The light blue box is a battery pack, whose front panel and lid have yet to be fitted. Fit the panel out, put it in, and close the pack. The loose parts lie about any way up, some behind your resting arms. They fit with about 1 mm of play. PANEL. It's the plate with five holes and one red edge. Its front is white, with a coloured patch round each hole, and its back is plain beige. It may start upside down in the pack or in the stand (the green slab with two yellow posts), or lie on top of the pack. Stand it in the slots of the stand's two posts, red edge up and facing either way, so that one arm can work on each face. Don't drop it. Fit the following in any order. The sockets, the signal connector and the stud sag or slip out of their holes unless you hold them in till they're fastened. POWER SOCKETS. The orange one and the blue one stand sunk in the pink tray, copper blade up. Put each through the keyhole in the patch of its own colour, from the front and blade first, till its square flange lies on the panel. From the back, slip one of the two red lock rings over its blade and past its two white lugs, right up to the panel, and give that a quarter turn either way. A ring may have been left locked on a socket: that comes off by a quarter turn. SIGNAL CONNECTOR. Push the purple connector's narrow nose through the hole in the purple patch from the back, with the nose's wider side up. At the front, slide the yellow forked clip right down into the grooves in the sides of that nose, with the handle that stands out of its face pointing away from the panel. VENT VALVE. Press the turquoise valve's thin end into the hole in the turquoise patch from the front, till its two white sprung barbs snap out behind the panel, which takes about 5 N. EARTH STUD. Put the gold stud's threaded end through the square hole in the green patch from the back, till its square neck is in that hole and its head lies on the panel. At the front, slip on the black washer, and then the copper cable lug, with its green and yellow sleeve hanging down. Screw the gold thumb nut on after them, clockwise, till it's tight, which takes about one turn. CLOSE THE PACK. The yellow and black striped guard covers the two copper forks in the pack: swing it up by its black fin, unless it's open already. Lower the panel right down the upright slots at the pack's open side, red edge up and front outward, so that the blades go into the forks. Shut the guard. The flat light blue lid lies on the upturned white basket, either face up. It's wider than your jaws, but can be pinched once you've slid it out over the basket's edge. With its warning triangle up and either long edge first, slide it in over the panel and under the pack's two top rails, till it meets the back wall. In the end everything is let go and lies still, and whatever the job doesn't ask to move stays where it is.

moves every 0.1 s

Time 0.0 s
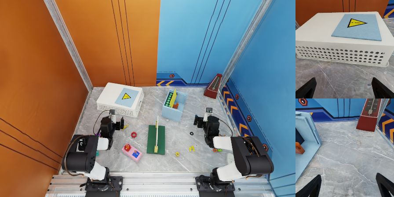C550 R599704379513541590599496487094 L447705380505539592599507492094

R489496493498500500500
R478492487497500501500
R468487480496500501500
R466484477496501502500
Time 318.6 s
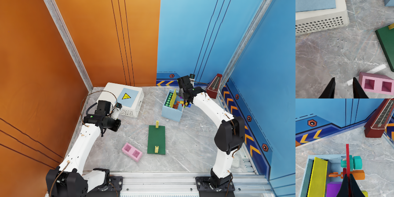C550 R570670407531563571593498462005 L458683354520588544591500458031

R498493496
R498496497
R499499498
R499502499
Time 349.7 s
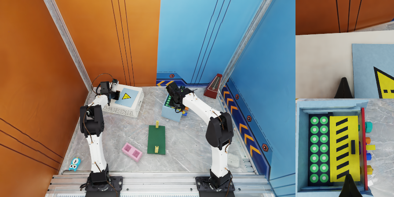C550 R554691394519587545593499463000 L445703435524564573595500469000

L524503487497500501500
L523503484496499500500
L522503483495498500500
L522503483494498500500
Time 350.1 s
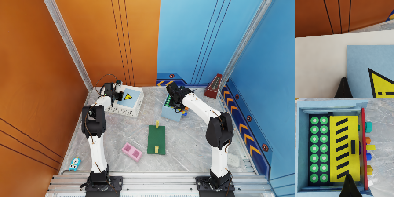C550 R554691394519587545593499463000 L450703434525563574595501467000

L522503483494498500500
L521503483494498500500
L520503482494498499500
L520503483495497499500
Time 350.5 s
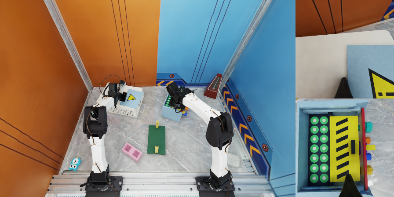C550 R554691394519587545593499463000 L457703432525563574594501467000

L514503485495497499500
L509503487495497500500
L504503489494498500500
L502503489494498500500
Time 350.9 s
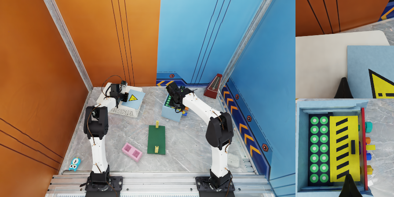C550 R554691394519587545593499463000 L460703431525563574595501467000

L501503489494498500500
L501503489494498500500
L500495489495498500500
L498488491496499500500
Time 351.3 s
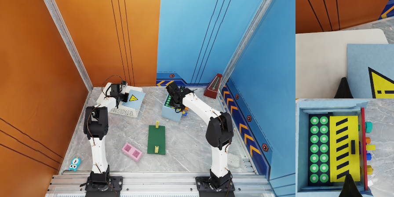C550 R554691394519587545593499463000 L460703429524565572595500468000

L496480495
L495471500
L494464504
L494457508504500500500
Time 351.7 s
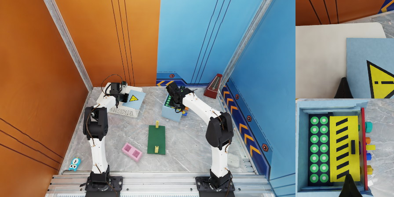C550 R554691394519587545593499463000 L460702426524571567595498469000

L496458509506500500500
L496462510508500500500
L496469509508500500500
L496472510508500500500
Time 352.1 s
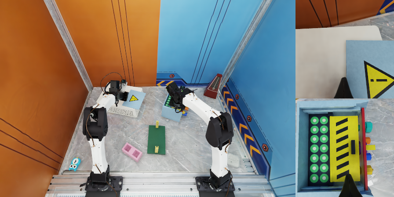C550 R554691394519587545593499463000 L460699426524572566595498469000

L496472511508500500500
L496471512509500500500
L496473511509500499500
L496479508507500500500
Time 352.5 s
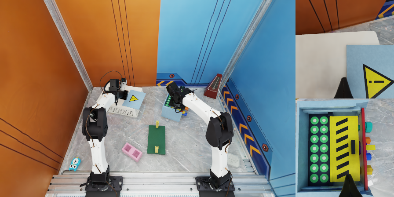C550 R554691394519587545593499463000 L460695427524570568595498469000

L497486506505500500500
L498494505503500500500
L499499503
hold
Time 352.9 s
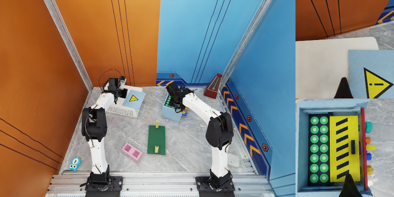C550 R554691394519587545593499463000 L459691429523567571595500469000

L500502500
L501502500
L501503500
L501503500
L501503499
L501503500
L501503499
L501503499
L504501497501498496500
L506499494502495491500
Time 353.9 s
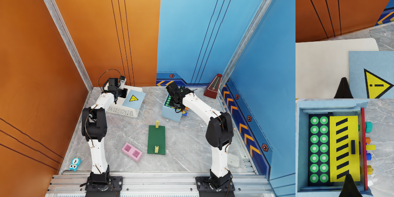C550 R554691394519587545593499463000 L459691429524565572595499469000

L511497488504492485500
L515492485505489481500
L518485486508487478500
L520481489510486477500
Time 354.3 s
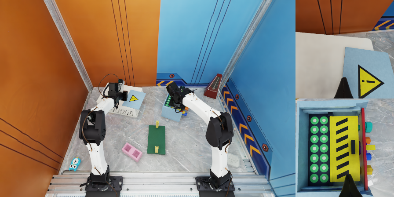C550 R554691394519587545593499463000 L461692424525561575597488478000

L520482489510485476535
L517484490510484476535
L515485490509483475522
L513486491510483475500
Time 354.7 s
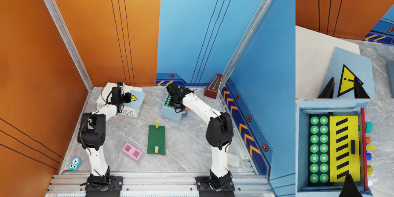C550 R554691394519587545593499463000 L467690420528549582594468487034

L513486490510483475500
L512486490510482476500
L511486489510482476500
L510486489510482475500
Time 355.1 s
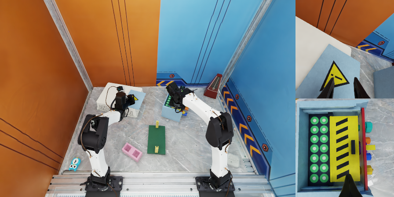C550 R554691394519587545593499463000 L474689415525536590585447497034

L508488488510481475500
L507489488510481475500
L507491487510481475500
L506492486510481475500
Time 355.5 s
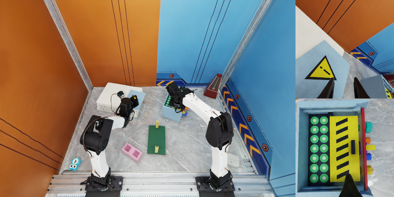C550 R554691394519587545593499463000 L479687411519524595571430503034

L505496486509481474500
L504501486508481474500
L503508486507481475500
L503515485506481476500
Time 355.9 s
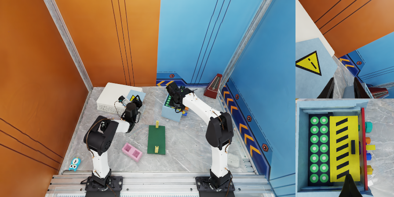C550 R554691394519587545593499463000 L483684407510511599553415504034

L503520484505481476500
L502519483505481476500
L501519482505481476500
L500519482505481476500
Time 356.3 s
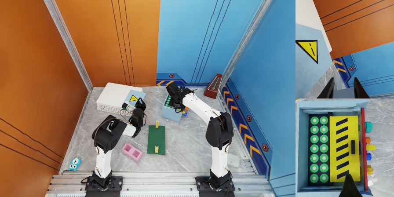C550 R554691394519587545593499463000 L488686404500504600535406503034

L496519486503485482500
L495519488502486485500
L496517490502487486500
L497517490501488487500
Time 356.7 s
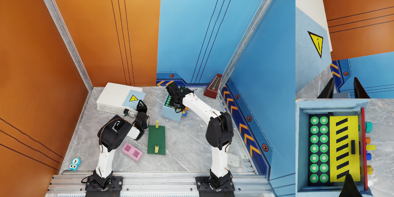C550 R554691394519587545593499463000 L489688400489500599518402502034

L500517490501490489500
L501516491501491490500
L501517492501491491500
L501519492500491491500
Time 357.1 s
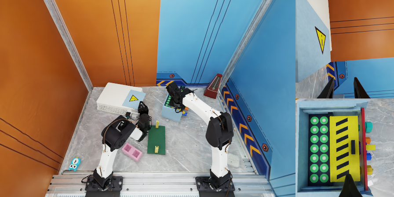C550 R554691394519587545593499463000 L490689398481497598506400499034

L500518492499493493500
L498516494499494496500
L497515496498496498500
L498516497497497500500
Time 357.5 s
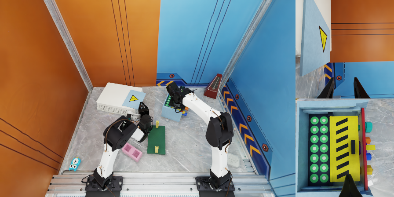C550 R554691394519587545593499463000 L490689397478497597501400497034

L499516497497497500500
L499516497497498501500
L499514498497498501500
L500509498
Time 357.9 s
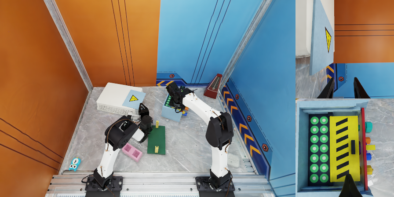C550 R554691394519587545593499463000 L490692396476498597501400498034

L500505499
L500504499
L500503500
L500503500
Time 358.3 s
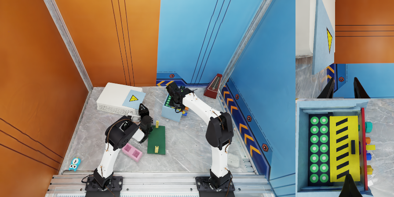C550 R554691394519587545593499463000 L490693396475499597501400499034

hold
hold
hold
hold
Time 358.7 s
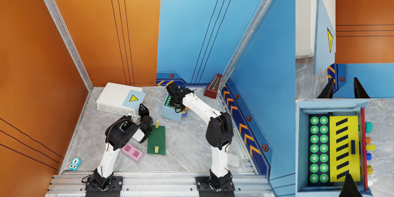C550 R554691394519587545593499463000 L490693396475499597501400499034

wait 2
L501509497
L502516494
L502516493
L501513492
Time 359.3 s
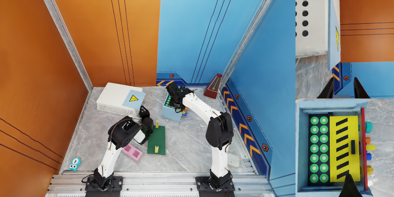C550 R554691394519587545593499463000 L491699395476501597503400502034

L499508493501499498500
L498507493502499497500
L498507494501499498500
L498507494
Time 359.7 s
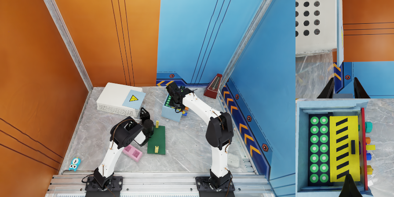C550 R554691394519587545593499463000 L492702394476501597503400502034

L497505498
L496504501502499498500
L495503504502499498500
L497501504502499498500
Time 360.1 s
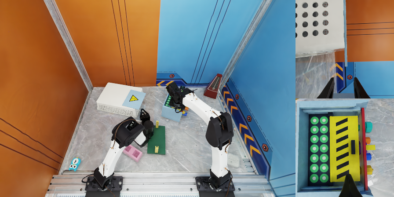C550 R554691394519587545593499463000 L492705393476502597504400503034

L498497503502499497500
L498493504503499497500
L497493503503499497500
L497493503503499497500
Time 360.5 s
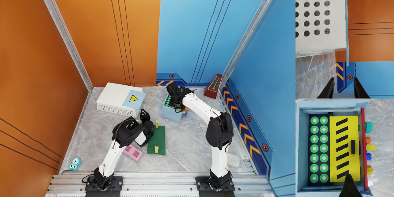C550 R554691394519587545593499463000 L492705393476502597503400503034

L497494503502499497500
L497495503502499498500
L497496502
L498497501
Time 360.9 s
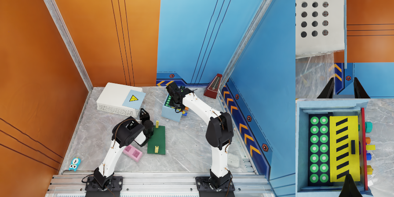C550 R554691394519587545593499463000 L491704394475501597501400501034

L500498500
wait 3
L499499504
L498499508
L497499511
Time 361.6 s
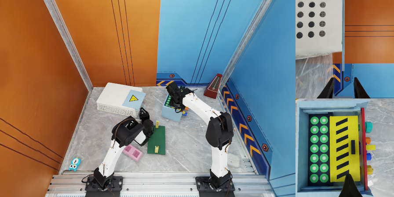C550 R554691394519587545593499463000 L490703395474500596500400499034

L497502512
L499505512
L501507512497503502500
L501510512497503503500
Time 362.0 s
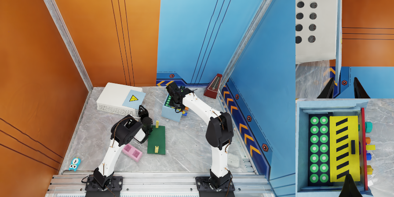C550 R554691394519587545593499463000 L488701399472498596498400498034

L501510512497503503500
L501510512497503503500
L502510512496503503500
L502509513496503503500
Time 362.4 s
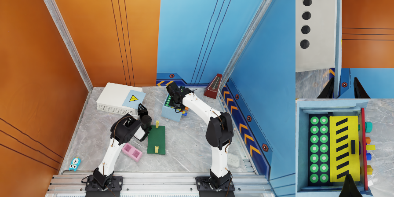C550 R554691394519587545593499463000 L487701403472498596498400498034

L502510512496503503500
L502511509496503503500
L502512508496503503500
L502511508497503503500
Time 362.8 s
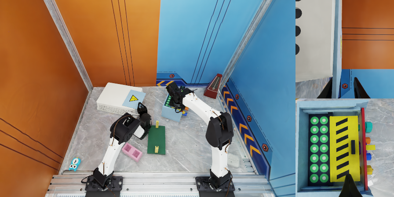C550 R554691394519587545593499463000 L487701405472499596499400498034

L503510507497503502500
L502509507497502502500
L502509508497502502500
L503509506497503502500
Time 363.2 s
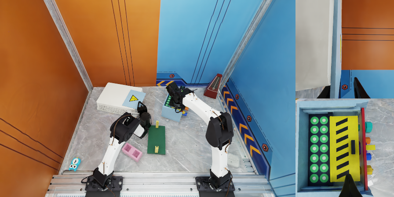C550 R554691394519587545593499463000 L486701408472498596499400498034

L503510504497503502500
L503511502496503503500
L503510501497502502500
L503510501497502502500
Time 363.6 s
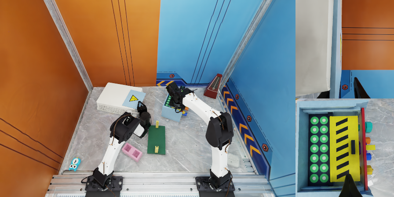C550 R554691394519587545593499463000 L486702408473499596499400498034

L503510501497502502500
L503509501497502502465
L502505500498501501465
L501502500499501501487
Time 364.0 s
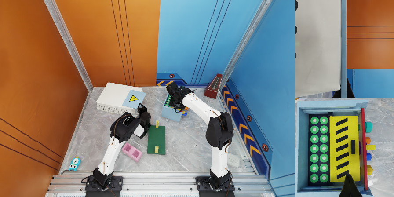C550 R554691394519587545593499463000 L487704408474500597500400500004

hold
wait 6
R498495495502495502500 L500492500
R495491491504490504500 L500483500
R490483485508484507500 L500474499
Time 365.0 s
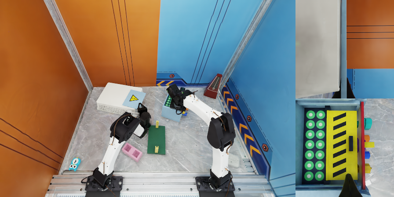C550 R555693392519587545594498465000 L487704409475501597501400501004

R484470485512479510500 L500467498500501501496
R478465486514476513500 L499460492503504504496
R474465488515474513500 L498455486507506506496
R472470487514472513535 L498452479509510511496
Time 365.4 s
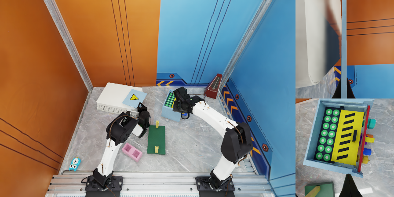C550 R554685384500583555598509485006 L487700406481504598509401506004

R472474486513472513535 L498448476513513513496
R471474485513471513522 L499443474515515514496
R472472485514471513500 L500439474517516514496
R472471485515471513500 L501438473519517514496
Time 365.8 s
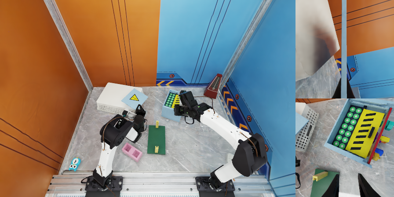C550 R548680376478577560597519511034 L487695398497501600527404501004

R472471484515471513500 L502439472519518514496
R474471484515471513500 L502442471519519515496
R475472483515471514500 L502444470519519515496
R475472482515471514500 L503445469520519515496
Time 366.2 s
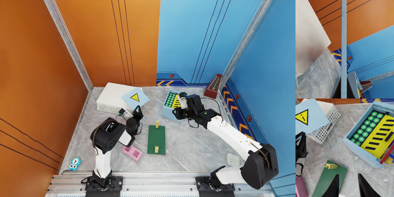C550 R544675370456568559589527536034 L486688390517496598543410489004

R474472480515471514500 L504447468520519515496
R474471479516470514500 L505450467519519516496
R474471478516470514500 L505451466519520516496
R475472477516470514500 L504456466518520517496
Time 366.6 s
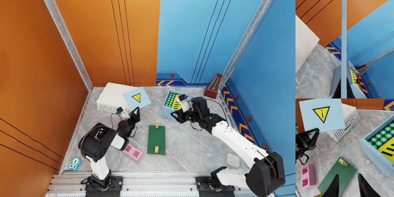C550 R540672365439558553577531556034 L486681383535493593552418474004

R476472475516470514500 L504463466517520518496
R476473474516470514500 L505470466516520518496
R477473473516470514500 L506474465515520519496
R478473472516469514500 L506476465515520519496
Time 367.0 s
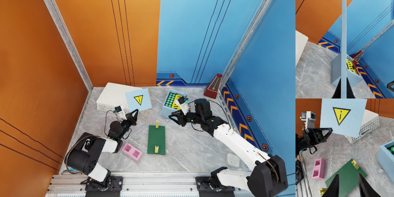C550 R535668358420545540555531577034 L486675373556493583558432455004

R479474470517469514500 L506478464515520520496
R481475469517469514500 L505481464515520520496
R482477468516470514500 L505486464514520520496
R483477468516470514500 L504490464513520520496
